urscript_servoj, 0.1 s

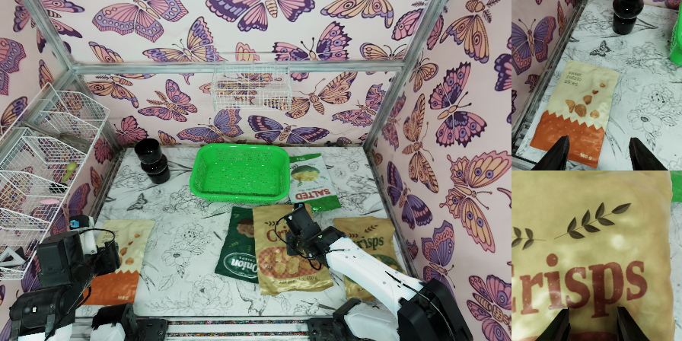R joints 33 68 38 -35 12 26, 241 -188 93, 46 6 -89, 9 -100 -2, 42. L joints 9 28 48 -65 -5 -4, 162 345 230, 69 19 -70, 26 -97 0, 55. Camera -112 -54 895, 63 0 -78, -1 -100 0
servoj([0.5819, 1.1895, 0.6698, -0.6120, 0.2114, 0.4512]) # right
rq_move(141) # right
servoj([0.1534, 0.4848, 0.8348, -1.1302, -0.0883, -0.0651]) # left
rq_move(107) # left

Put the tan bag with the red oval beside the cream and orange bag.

servoj([0.8491, 1.4397, 0.8540, -0.6683, 0.3529, 0.7781]) # right
rq_move(146) # right
